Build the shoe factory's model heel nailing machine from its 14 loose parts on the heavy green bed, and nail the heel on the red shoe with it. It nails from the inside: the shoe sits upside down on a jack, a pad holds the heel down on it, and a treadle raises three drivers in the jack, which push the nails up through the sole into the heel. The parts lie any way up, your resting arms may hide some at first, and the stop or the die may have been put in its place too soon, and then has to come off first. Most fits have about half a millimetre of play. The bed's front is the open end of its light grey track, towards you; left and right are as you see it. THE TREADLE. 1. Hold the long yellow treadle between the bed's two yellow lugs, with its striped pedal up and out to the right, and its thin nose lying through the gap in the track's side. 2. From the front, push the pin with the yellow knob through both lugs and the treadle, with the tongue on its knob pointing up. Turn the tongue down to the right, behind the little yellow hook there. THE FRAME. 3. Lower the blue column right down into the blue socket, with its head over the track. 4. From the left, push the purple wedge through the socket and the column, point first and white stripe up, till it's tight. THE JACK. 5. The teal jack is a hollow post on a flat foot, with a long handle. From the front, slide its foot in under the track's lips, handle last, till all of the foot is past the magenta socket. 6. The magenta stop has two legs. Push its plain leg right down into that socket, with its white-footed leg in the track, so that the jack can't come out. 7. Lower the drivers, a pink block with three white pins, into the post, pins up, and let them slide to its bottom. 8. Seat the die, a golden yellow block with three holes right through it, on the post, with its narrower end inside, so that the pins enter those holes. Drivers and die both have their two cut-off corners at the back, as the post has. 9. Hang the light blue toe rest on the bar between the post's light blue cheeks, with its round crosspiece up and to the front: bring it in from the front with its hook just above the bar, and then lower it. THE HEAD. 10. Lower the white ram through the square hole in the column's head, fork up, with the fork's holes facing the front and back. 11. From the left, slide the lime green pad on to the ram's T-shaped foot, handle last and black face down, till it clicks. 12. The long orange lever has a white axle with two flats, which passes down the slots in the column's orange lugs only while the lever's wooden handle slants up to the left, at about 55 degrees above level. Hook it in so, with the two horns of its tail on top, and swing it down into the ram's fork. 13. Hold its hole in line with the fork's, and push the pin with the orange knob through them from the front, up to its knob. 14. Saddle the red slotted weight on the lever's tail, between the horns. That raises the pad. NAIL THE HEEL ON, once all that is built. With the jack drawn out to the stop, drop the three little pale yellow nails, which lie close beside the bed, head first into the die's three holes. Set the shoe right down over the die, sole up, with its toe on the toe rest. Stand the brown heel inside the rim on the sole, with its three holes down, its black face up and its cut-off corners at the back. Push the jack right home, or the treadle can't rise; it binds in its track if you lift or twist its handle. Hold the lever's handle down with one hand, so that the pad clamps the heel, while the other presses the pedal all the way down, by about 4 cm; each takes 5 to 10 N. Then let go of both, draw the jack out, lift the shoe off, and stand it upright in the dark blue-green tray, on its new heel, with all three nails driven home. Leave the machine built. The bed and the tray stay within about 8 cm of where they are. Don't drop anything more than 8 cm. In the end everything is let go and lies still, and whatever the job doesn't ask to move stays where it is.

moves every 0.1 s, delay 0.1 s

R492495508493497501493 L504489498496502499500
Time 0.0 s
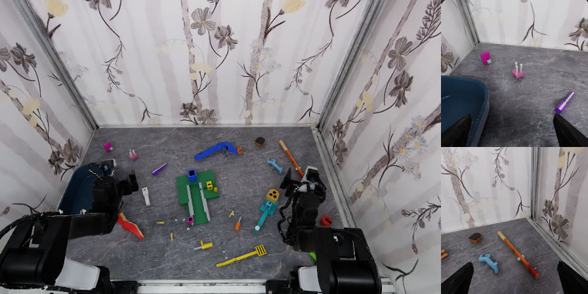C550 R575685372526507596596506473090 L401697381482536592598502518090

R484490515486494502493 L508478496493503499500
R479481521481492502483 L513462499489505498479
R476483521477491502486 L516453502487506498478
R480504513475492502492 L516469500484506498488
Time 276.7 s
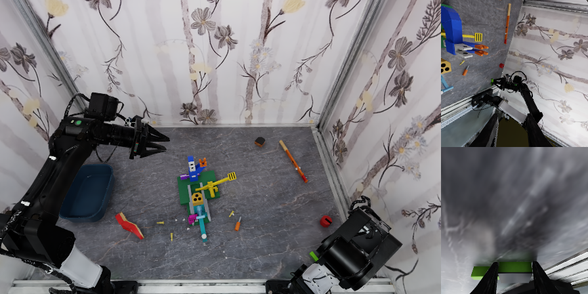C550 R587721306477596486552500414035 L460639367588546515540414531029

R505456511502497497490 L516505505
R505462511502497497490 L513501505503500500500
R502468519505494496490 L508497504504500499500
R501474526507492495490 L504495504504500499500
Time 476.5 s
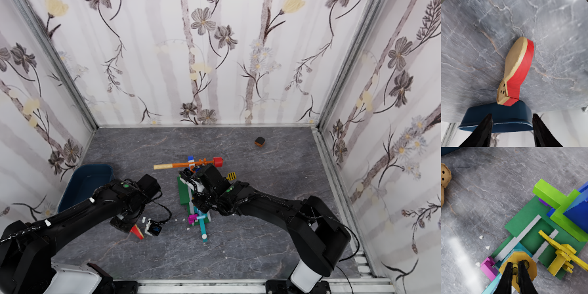C550 R478696356446575538555497583005 L418702338462591516461500408042

R503494497
R503494497
R503494497
R502494498
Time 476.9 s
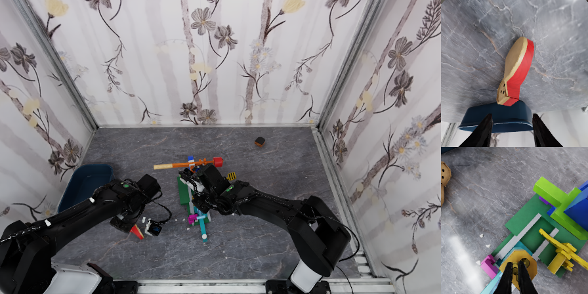C550 R478696355447576537555497583005 L418702338462591516461500408042

R501494499
R501494500
R500494500
R499494501
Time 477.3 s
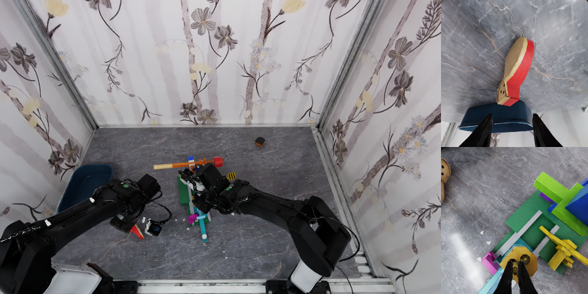C550 R479696355448578536555498584005 L418702338462591516461500408042

R498495502
R497494503502500503496
R497495503502500503496
R497495502502499503496
R497495502502499502496
R497495502502500502496
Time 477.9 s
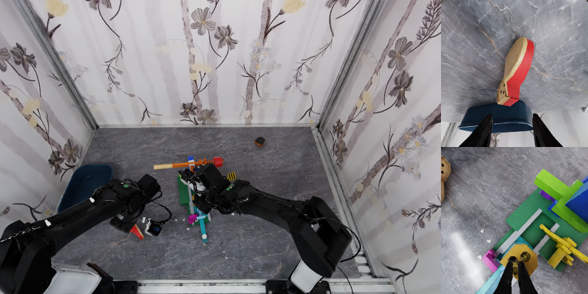C550 R480696354449578536555498584005 L418702338462591516461500408042

R497496502
R497497503
R498497503
R498498501
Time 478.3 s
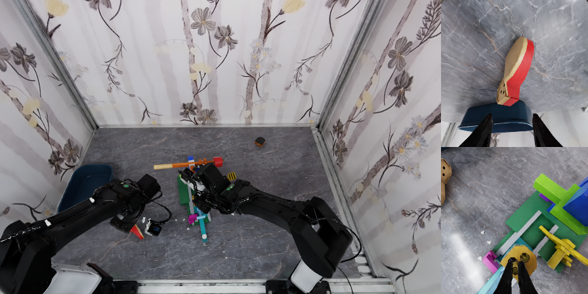C550 R479695355448577537555497584005 L418702338462591516461500408042

R499499501
hold
hold
hold
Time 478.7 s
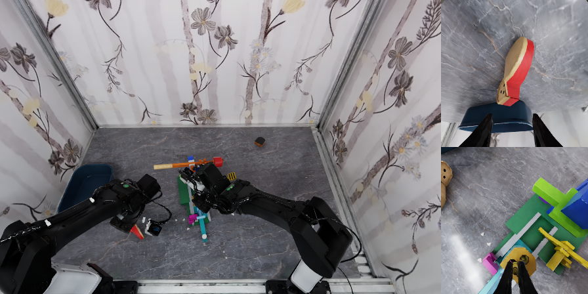C550 R479695355447576537555497583005 L418702338462591516461500408042

R500501499
R500502499
R500503499
R500504500
R501504500
R501505499
R501506499
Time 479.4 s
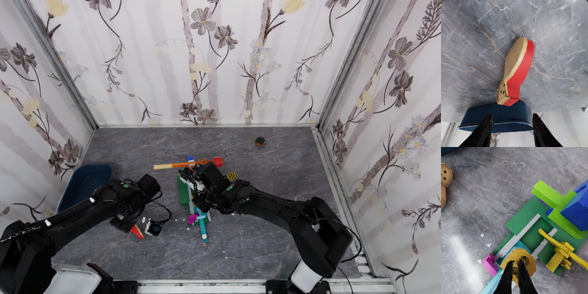C550 R479695355447576538555497583005 L418702338462591516461500408042

R501507499
R501507499
R501506499
R500507499
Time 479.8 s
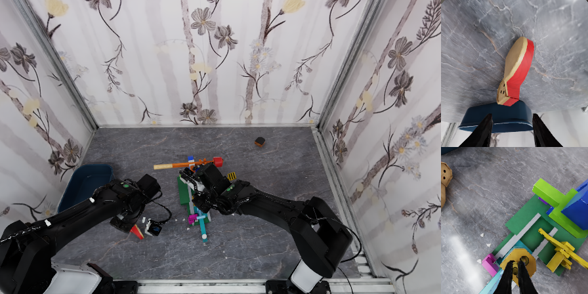C550 R479695355447576538555497583005 L418702338462591516461500408042

R501507500
R501508500
R501509499
R500510499
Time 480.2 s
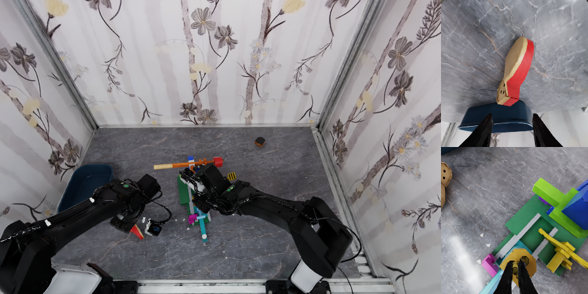C550 R479696355447576538555497583005 L418702338462591516461500408042

R500510499
R500509500
R500509500
R501509500
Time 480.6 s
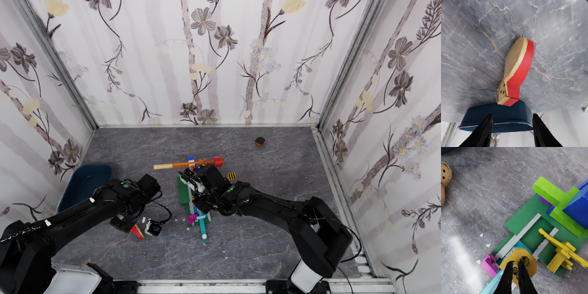C550 R479696355446575538555497583005 L418702338462591516461500408042

R501509499
R501509499
R501509499
R501508500
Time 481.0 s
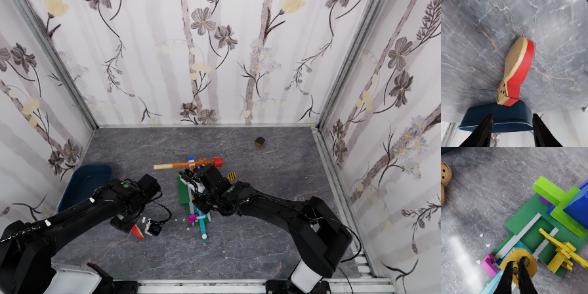C550 R479696355446575538555497583005 L418702338462591516461500408042

R501507499
R502507498
R502507498
R503507498
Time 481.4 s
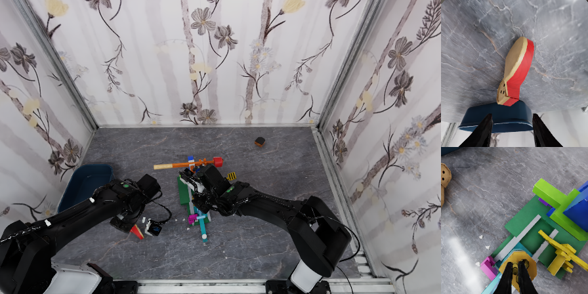C550 R478696356446575539555497583005 L418702338462591516461500408042

R503507497
R503506497
R503506497
R503506497
R502502498499500499496
R501499500
R501496499
R501494497498499498496
R501494497
R501494498
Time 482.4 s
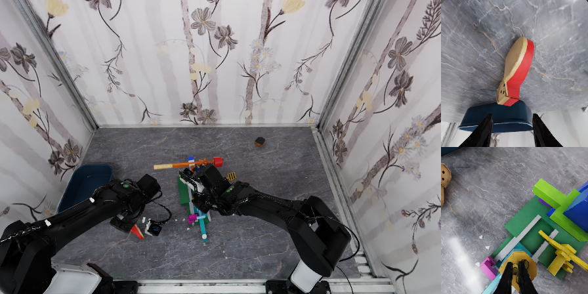C550 R478696356446575538555497583005 L418702338462591516461500408042

R501494498
R500494498
R500494498
R501494499
